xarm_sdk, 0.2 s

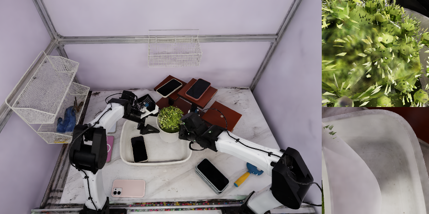R 337 -61 141, 62 23 -75, -3 -95 -31, 0. L 368 65 170, -10 -91 -41, -99 10 1, 89. Camera -116 57 878, 64 -1 -77, -2 -100 0
right.set_servo_cartesian([337.3, -60.8, 140.9, -157.7, -35.5, -15.1])
right.set_gripper_position(0)
left.set_servo_cartesian([368.1, 65.3, 169.6, 178.8, -65.9, -94.9])
left.set_gripper_position(850)

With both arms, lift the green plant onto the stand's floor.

right.set_servo_cartesian([348.0, -14.2, 150.8, -146.3, -39.3, -19.2])
left.set_servo_cartesian([358.1, 59.4, 153.3, 176.2, -70.9, -96.9])
